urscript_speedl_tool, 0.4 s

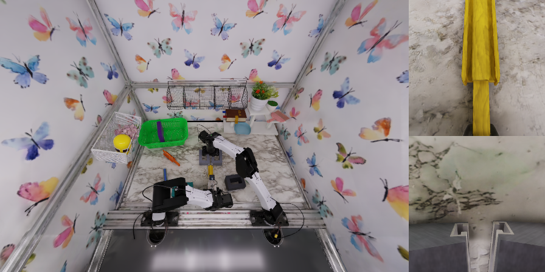R 48 860 535, 2 98 18, 100 -2 -2, 70. L 45 866 289, -1 71 70, 100 1 0, 12. Camera 888, 0 77 64, 100 0 0

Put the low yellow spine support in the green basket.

speedl(in_tool([-0.002, -0.003, 0.000, 0.00, 0.00, 0.00]), a=5) # right
rq_move(70) # right
speedl(in_tool([0.068, -0.033, -0.090, 0.12, -0.03, 0.13]), a=5) # left
rq_move(255) # left
